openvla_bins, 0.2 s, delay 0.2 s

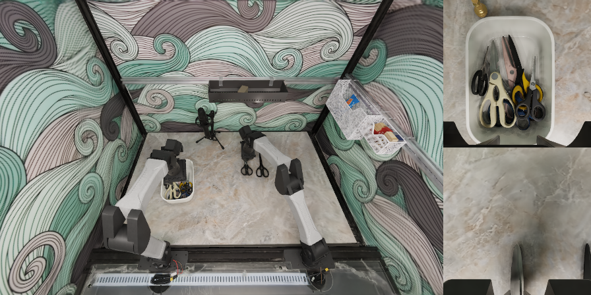R 142 75 1060, -3 29 96, 100 3 2, 14. L -203 166 832, -4 35 93, 99 -9 8, 48. Camera 878, 0 -65 -76

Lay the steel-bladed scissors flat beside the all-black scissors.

127 128 128 128 128 128 0 128 128 128 128 128 128 165
